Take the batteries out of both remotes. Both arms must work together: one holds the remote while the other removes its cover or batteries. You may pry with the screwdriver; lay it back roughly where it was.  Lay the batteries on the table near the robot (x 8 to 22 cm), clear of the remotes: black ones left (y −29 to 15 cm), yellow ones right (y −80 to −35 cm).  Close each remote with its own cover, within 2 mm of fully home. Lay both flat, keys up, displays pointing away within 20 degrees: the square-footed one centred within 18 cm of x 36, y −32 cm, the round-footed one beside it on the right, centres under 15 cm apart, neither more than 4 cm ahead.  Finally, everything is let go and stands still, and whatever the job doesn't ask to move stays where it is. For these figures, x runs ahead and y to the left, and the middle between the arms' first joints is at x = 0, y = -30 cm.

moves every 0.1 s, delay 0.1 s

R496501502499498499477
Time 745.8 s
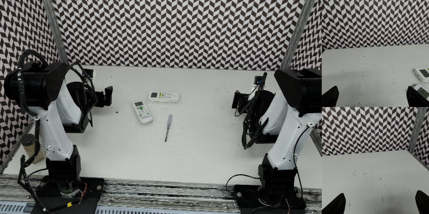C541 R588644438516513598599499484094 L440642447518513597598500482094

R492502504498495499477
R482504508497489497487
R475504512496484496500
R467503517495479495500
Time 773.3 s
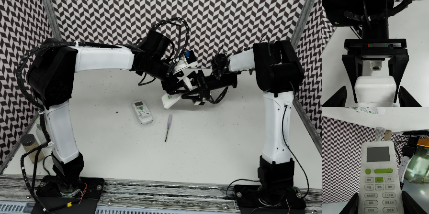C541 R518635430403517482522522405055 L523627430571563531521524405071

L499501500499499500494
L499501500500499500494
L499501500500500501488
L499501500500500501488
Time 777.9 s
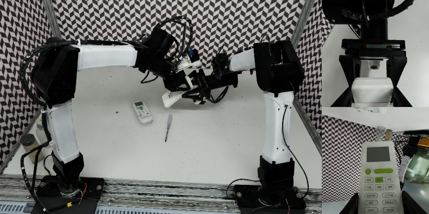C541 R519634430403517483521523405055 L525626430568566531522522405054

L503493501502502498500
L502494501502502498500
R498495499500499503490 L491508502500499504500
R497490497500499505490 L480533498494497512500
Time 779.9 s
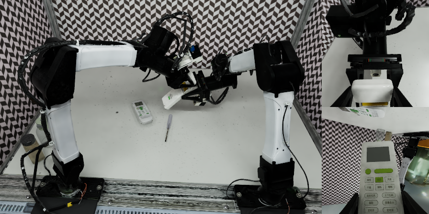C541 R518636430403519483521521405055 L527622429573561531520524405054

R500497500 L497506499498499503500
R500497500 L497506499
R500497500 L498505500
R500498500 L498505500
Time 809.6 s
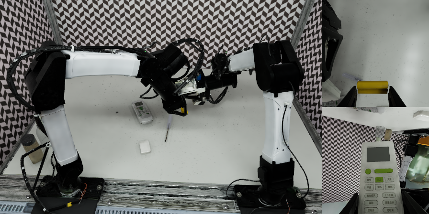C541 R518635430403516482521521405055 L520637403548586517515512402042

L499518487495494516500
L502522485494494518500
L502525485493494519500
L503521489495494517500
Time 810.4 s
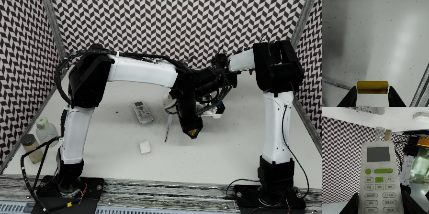C541 R518635430403517482521522405055 L529654392520598506517502401042

L498526489495495518500
L498522492495496516500
L495521495497496514500
L490518497498497512500
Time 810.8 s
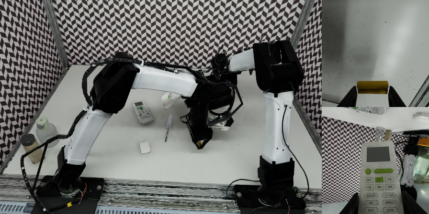C541 R518635430403517482521522405055 L534663389508600501519499402042

L489514498499498510500
L490511499499498508500
L491506499500498507500
L492505500500499506500
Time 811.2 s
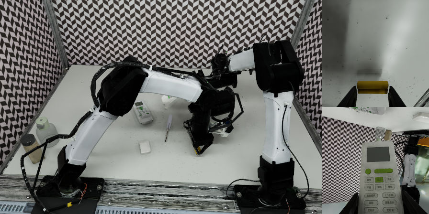C541 R518635430403517482521522405055 L533668388503600499520498402042

L492506500500499505500
L492508501500499505500
L492510501500499505500
L490512500500499506500
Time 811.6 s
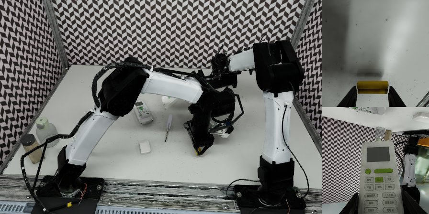C541 R518635430403517482521522405055 L534669388504600499520498402042

L488512500500499506500
L487511499500499507500
L486509499499499507500
L486507499500499507500
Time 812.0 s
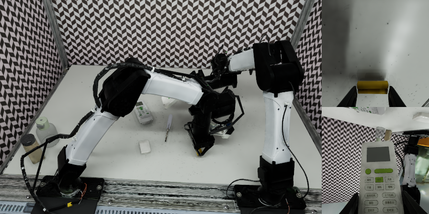C541 R518635430403517482521522405055 L535671388505600499520498402042

L486507499500499507500
L486507499499499507500
L486506499499499507500
L488505500500499506500
L491502500500499504500
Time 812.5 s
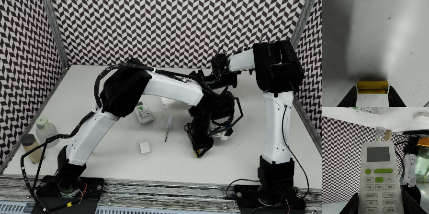C541 R518635430403517482521522405055 L533672388501600498521498402042

L495500501
L498499501
hold
hold
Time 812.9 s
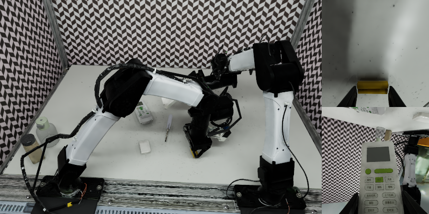C541 R518635430403517482521522405055 L531672388498600498521499402042

hold
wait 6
L501499500500501499514
L501499500500500500512
L501499500500500500508
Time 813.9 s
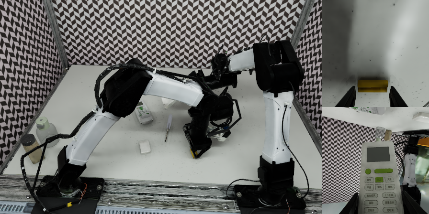C541 R518635430403517482521522405055 L531672388498600498521499402050

hold
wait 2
L501495501
L501491501
L499483501
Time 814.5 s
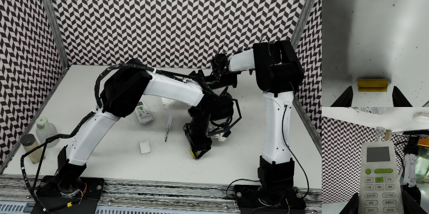C541 R518635430403517482521522405055 L531672388498600498521499402054

L496476500
L485476501
L476477503
L464480505
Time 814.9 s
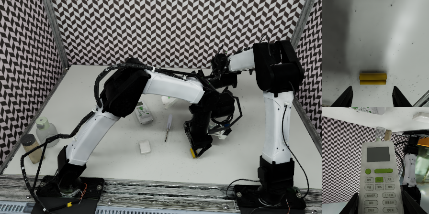C541 R518635430403517482521522405055 L530669388496600498522499402054

L456483508
L468486508501501496500
L471490508502502495500
L470493508502503495500
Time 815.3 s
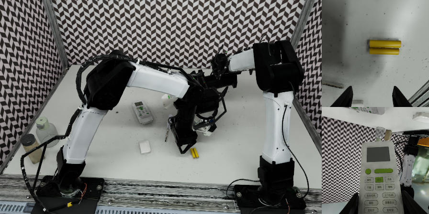C541 R518635430403517482521522405055 L517666389495600497523498403054

L469495506502502496500
L466493509502502496500
L467493510502502495500
L465494509502502496500
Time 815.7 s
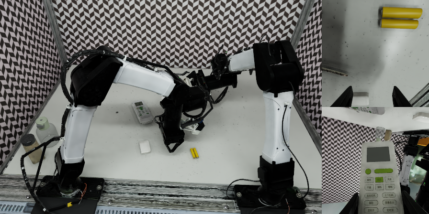C541 R518635430403517482521522405055 L507667391495600497523498403054

L468494508502502496516
L474495507502503496516
L478496505502503496509
L481497504502503497500
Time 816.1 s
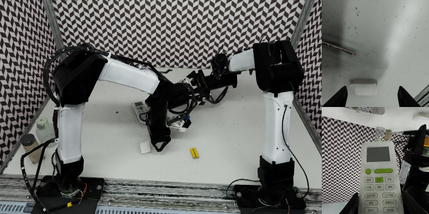C541 R518635430403517482521522405055 L496666393496600497524498403069

L484497503502503497500
L487496502502502497500
L489496502502502497500
L489496502502502497500
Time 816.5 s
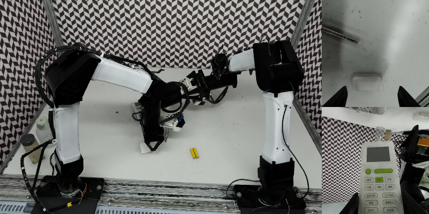C541 R518635430403517482521522405055 L492666394497600497523498403069

L489497502502502498500
L488497502501501498500
L490497502
L492497501502501498500
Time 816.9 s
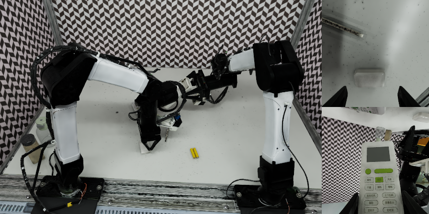C541 R518635430403517482521522405055 L489666394497600497523498403069

L495497500502502498500
L496497499502502498500
L497497500501502498500
L497497499501501498500
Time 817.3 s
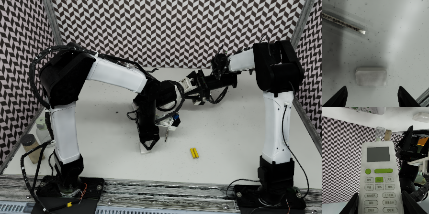C541 R518635430403517482521522405055 L488666394497600497522498403069

L498497500
L498498500
hold
hold
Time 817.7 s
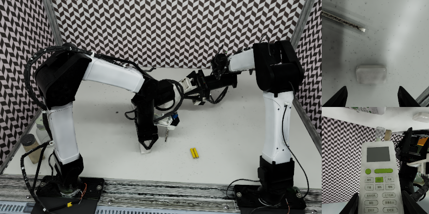C541 R518635430403517482521522405055 L488665394499600498522499402069

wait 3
L500503500
L500505500
L499510501
L499513501500499500500
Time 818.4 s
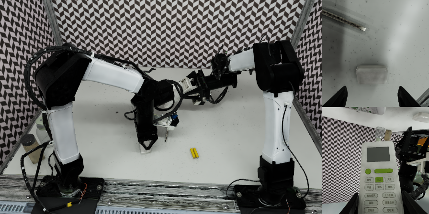C541 R518635430403517482521522405055 L487666394499600498522499402069

L500514501
L501514501
L502514502
L501515501
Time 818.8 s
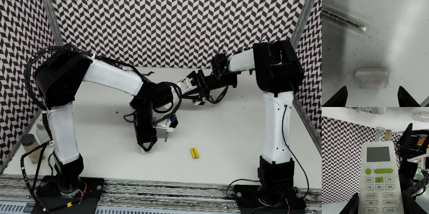C541 R518635430403517482521522405055 L487668395500600499522499402069

L500515500
L499514499
L499513499
L499512500
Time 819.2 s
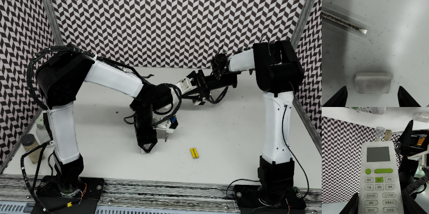C541 R518635430403517482521522405055 L487670395501600500522500403069

L499511499
L499509499
L499509498
L499508498
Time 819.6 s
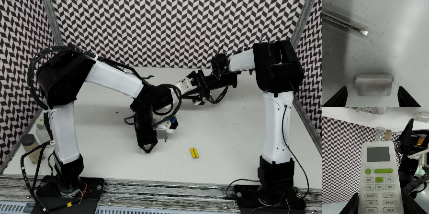C541 R518635430403517482521522405055 L487671395501600500522500403069

L498508498498499502500
L499507498
L499504499
hold
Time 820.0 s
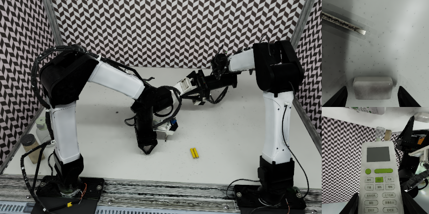C541 R518635430403517482521522405055 L487673395500600499522499403069

hold
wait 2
L500500500500500501494
L500500500500500501494
L500500500500500500488
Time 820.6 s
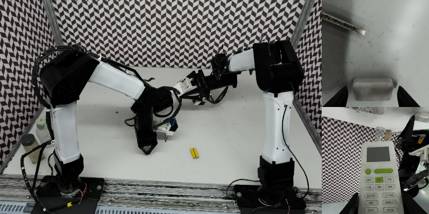C541 R518635430403517482521522405055 L487673395499600499522499403066

L501499500500500500488
L501498500500500500488
L501498500500500500488
L501498500500500500488
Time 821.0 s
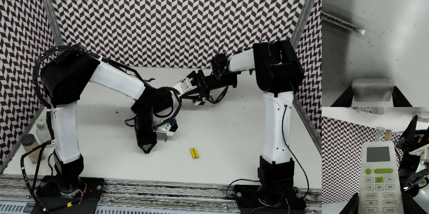C541 R518635430403517482521522405055 L487673395499600498523499403054

L501498500500500500494
L501498500500500500494
L501498500500500500494
L501498501500500500504
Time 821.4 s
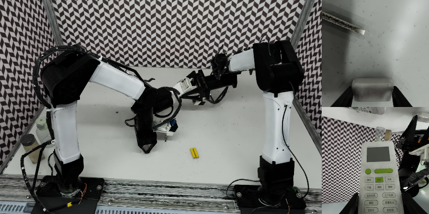C541 R518635430403517482521522405055 L487673395499600498523499403054

L501498501
L502499501
L502499502
L502499502
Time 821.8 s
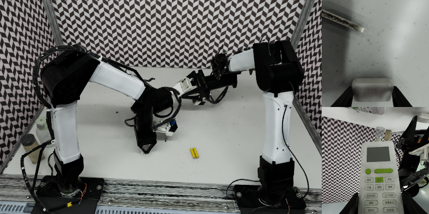C541 R518635430403517482521522405055 L486673395498600498523498403054

L502499501
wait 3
L500496500
L500491501
L503478503501501498500
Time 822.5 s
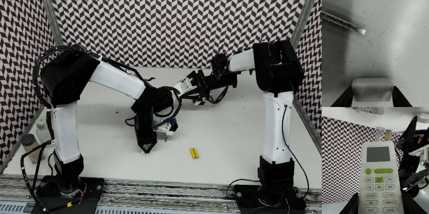C541 R518635430403517482521522405055 L487673395498600498523499403054

L505466505501501496500
L510455511503502490500
L513447516504504485500
L516445519505505482500
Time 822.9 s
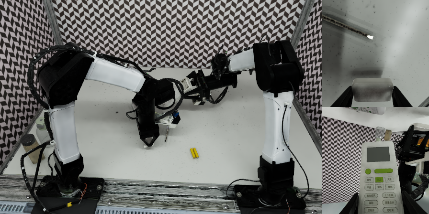C541 R518635430403517482521522405055 L490664398503600500523500403054

L520446520505506480500
L523448520505508479500
L524449521505508478500
L525450522506509476500
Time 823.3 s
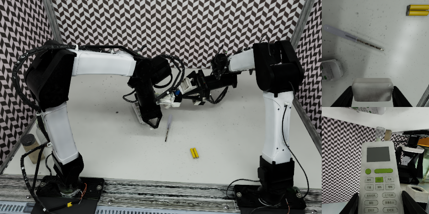C541 R518635430403517482521522405055 L496649406522597506520501402054

L527450522506509475500
L529451522507509474500
L532449525509509473500
L534451526510509472500
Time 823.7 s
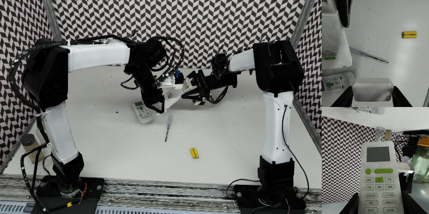C541 R518635430403517482521522405055 L502638413540591507516501401054

L534452527510509472500
L535455527510509472500
L536457528510509472500
L532468524509508477500
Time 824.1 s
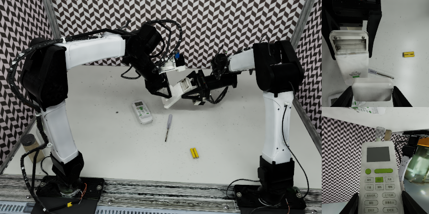C541 R518635430403517482521522405055 L509627420560580510512504401054

L528477519507507482500
L523481514507506486500
L520481513507505487500
L517481512507504488500
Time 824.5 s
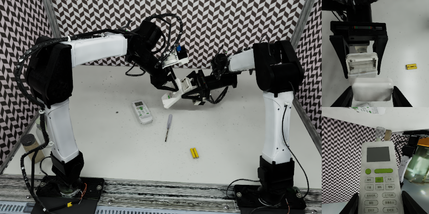C541 R518635430403517482521522405055 L515624424569572509509504401054

L516484512506504490500
L516487512506503491500
L514489511506503492500
L511488508505502493500
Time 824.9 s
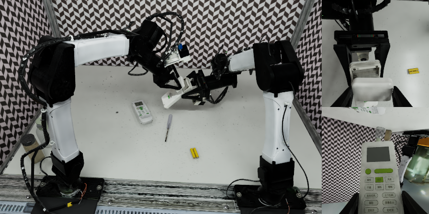C541 R518635430403517482521522405055 L517624426572569509508506400054

L509487506505502493500
L508487506505502493500
L508487505505502493500
L508488505504502494500
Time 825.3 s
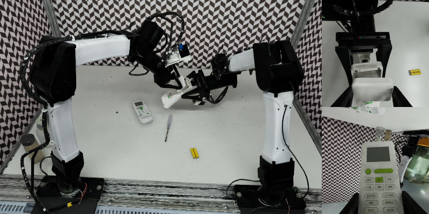C541 R518635430403517482521522405055 L518623427573568510508507401054

L506490504504502495500
L504492503503502496500
L502495502502501498500
L501497502
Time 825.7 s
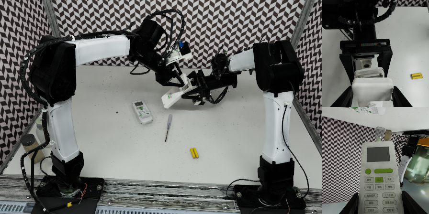C541 R518635430403517482521522405055 L520621427576564511506509401054

hold
hold
hold
hold
hold
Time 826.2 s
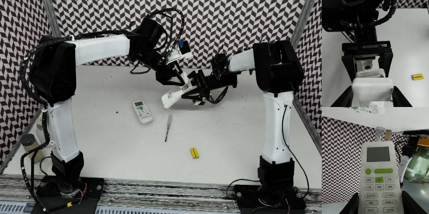C541 R518635430403517482521522405055 L520620428576564511506510401054

hold
L499502499
L499502499
L500503500
L501504501
L505506502
L508508504
L511508505
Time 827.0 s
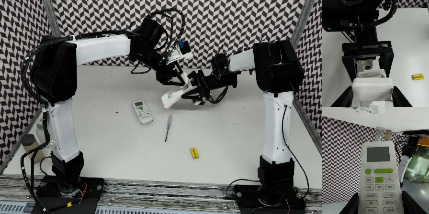C541 R518635430403517482521522405055 L521621428576564511506509401054

L512507505
L511505505
L509502504
L508500502
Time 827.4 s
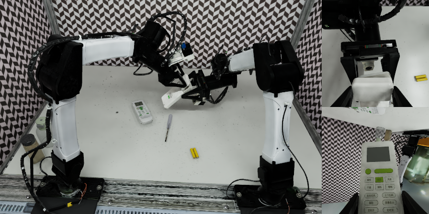C541 R518635430403517482521522405055 L522624430576565510506509401054

L507499500
L507499497
L506501494
L506501493
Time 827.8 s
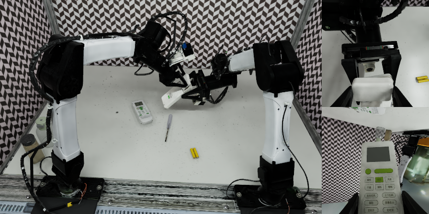C541 R518635430403517482521522405055 L523624431576564510506509401054

L505502491
L504503491
L503504491
L502505492501497500500
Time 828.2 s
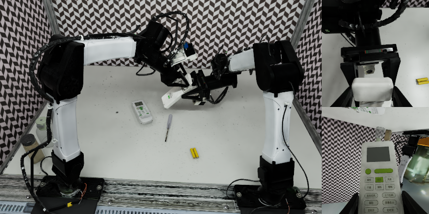C541 R518635430403517482521521405055 L525624430576564511506510401054

L501506492503495500500
L502506493507490500500
L502506494509486500500
L503505496509486500500
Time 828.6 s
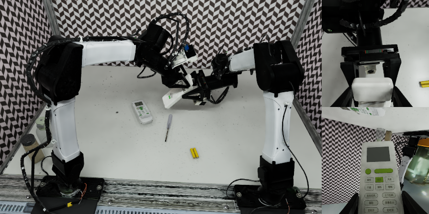C541 R519635430403518483521521404055 L525625430576563517510515402054

R499498499 L503503499508487500500
R498498499 L502502498505491499500
R498498499 L501501498503494499500
R498498499 L500501497502496499500
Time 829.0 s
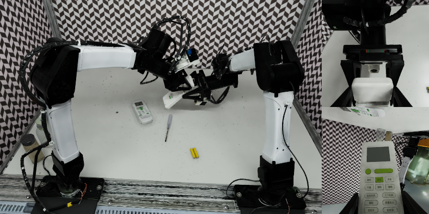C541 R519636431403518483520521404055 L526626430573562529519522404054

R498498498 L500501496501497499500
R498498498 L500501496
R498498498 L500501496
R498498498 L500501496
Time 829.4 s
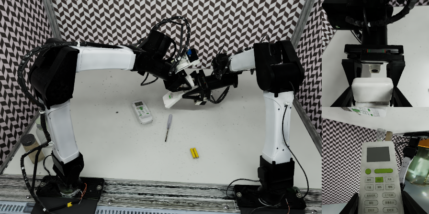C541 R519636431403518484520522404055 L526626430573561532522523405054

R499498498 L501501497
R499498498 L501501497
R499499499 L501501497
R499499499 L501501497
